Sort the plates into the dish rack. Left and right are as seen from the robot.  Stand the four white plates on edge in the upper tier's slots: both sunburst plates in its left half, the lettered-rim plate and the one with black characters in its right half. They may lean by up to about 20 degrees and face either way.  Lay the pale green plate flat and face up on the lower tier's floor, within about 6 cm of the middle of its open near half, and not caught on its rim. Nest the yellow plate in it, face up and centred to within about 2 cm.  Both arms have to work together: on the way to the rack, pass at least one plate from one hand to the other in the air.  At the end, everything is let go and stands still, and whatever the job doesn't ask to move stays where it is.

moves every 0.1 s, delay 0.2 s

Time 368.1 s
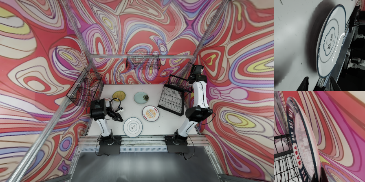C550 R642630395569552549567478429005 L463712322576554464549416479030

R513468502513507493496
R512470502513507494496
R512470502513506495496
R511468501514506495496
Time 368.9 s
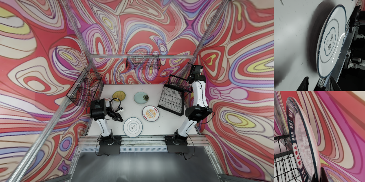C550 R643631395571551548566476428005 L463712322576554464549416479030

R508475500512504496496
R505484500508503498496
R502489498505501499496
R500493497
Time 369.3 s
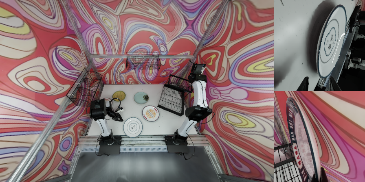C550 R646624396576543549561481423005 L463712322576554465550416479030

R499495498
R499496497
R498497497
R498498498
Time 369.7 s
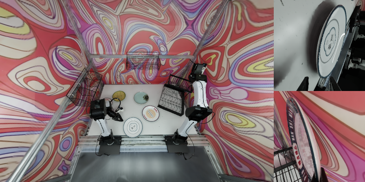C550 R646623396576542550561482423005 L463712322576554465550416479030

hold
R499504501
R499505502
R499505502
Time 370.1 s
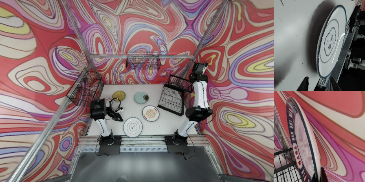C550 R646621395576541550561483422005 L463712322576554465550416479030

R499503501
R499503501
R499503501
hold
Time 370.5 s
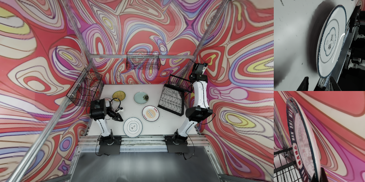C550 R646622395576542551561483423005 L463712322576554465550416478030

hold
hold
R503504501502501500496 L509506499
R507509502505502499496 L517512498501499500500
R502519503505500499496 L524517493
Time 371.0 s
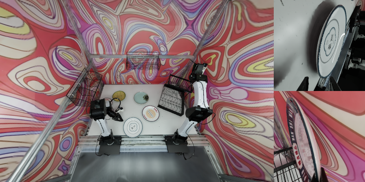C550 R646624396575542550561482423005 L463713322576555465550416478030

R495523504504499499496 L529518489
R493520504505498499496 L526515492499498498500
R494515504506499499496 L521512496500497498500
R493510505506498499496 L515508500500497498500
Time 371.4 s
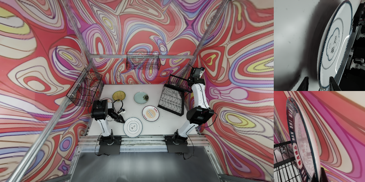C550 R646636394575544549561481423005 L470718318575555463551417477030

R493508505506498499496 L511505499499497498500
R495510503504499499496 L508504499
R497512502503500499496 L506504498
R497512501 L505504498500499499491
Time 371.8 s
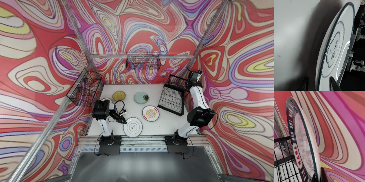C550 R645641394574543551562483424005 L472719319576555465550416479030

R498512501501501499496 L505504498500500499491
R498510500 L505503497499500499485
R499508499 L505502496499500499490
R500505498500502499496 L504498492495500499484
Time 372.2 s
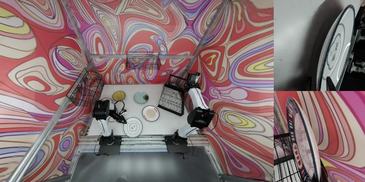C550 R644646395573543552564484425005 L473720319576555465550417477017

R500505497 L503495489492499499488
R500504497498502499520 L503481492491498499500
R500504497498502499520 L504467492490496498500
R499507494496503500515 L508456502492493499500
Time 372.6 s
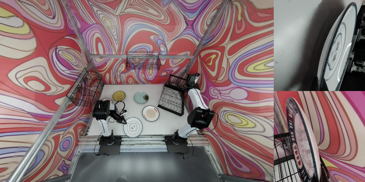C550 R644646395574541553563485424009 L473720318575555465551417478005

R497518491491502501500 L512449512494490498496
R496525491488502502500 L514454515495489497496
R483525487487500504500 L522461517492486496496
R471525482486498506500 L530466519490484495496
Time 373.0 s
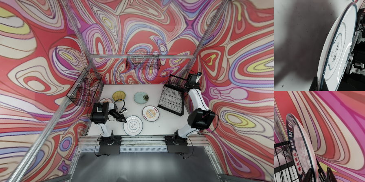C550 R645640394577536553560489421024 L474711322574560470555420478005

R459526478485494510536 L536467524490483493496
R454530475484491513536 L538467532493481492496
R466536480483493512519 L529471529495484491496
R466545481482491516500 L530470531496484490496
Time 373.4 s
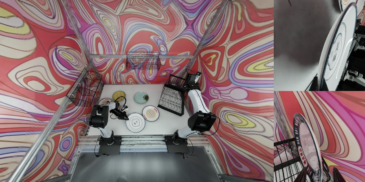C550 R634636389572539558564495424059 L482706327575561475560421491005

R462552481480488520500 L532468534497484490496
R455554479480485524500 L538465538498483489496
R451553476480484526500 L541460542499483488496
R449553474480484527500 L541459544499483487496
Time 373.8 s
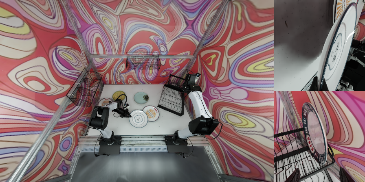C550 R627638385561548562570502429060 L488704332577561481562422502005

R448555473479484528500 L541458545500483487496
R447556473479484528500 L541458545501483487496
R447554472478484528500 L541458546502483487496
R447552471478484528500 L541458548504483488496
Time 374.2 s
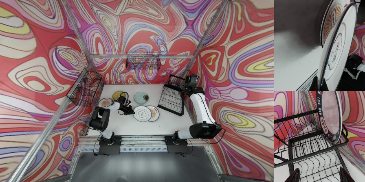C550 R614643380537563568578520440060 L498700342581559492559422520005

R447550470479484528500 L541458550505483489496
R447549469479484529500 L541459550506483489496
R447548468479483529500 L541462550507483488496
R447545468479483528500 L539465547507484489496
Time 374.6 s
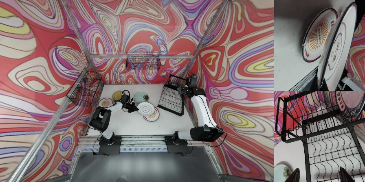C550 R603647375515572568579534448060 L507695349582557502554422531005

R448544468478484528500 L538466544508485489496
R448542467478484528500 L536464541509488488496
R448540467478484528500 L534463538511490488496
R449539466479484528500 L529462534513492488496
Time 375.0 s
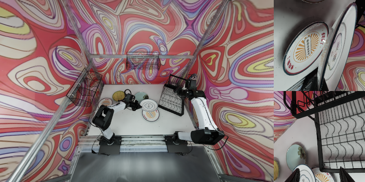C550 R590653370485576563575550457060 L516695356582557511547424544005

R450536465479485528500 L526462530514494489496
R462531470481488521500 L521462527514497489496
R465528474482489519500 L519462526515498489496
R467527475483489517500 L518463526515499490496
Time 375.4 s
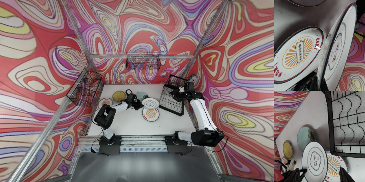C550 R580658365463575555567562460060 L520695358581556515544424548005

R471528476483490515500 L518463524516499490496
R473528477484491513500 L518463523516500490496
R475526479485492511500 L517463522516500490496
R477526480485493510500 L516463522516500490496
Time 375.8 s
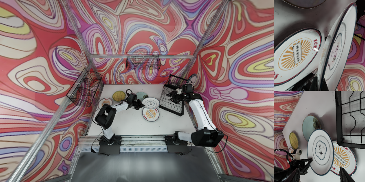C550 R575660363454573551563567461060 L521695359581556516543424549005

R481523481485494508500 L516463523516501490496
R483523482486494507500 L516463523516501490496
R484524482486494507500 L516463523516501490496
R484526482485494506500 L514466520515501490496
